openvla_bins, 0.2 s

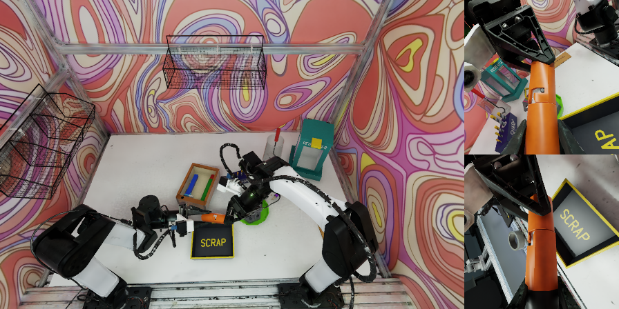R -8 207 732, -62 71 33, 51 4 86, 28. L -82 209 771, 99 -3 10, 3 100 -3, 28. Camera 874, 0 -64 -77

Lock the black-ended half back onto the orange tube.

128 128 128 128 128 128 0 128 128 128 129 128 128 0
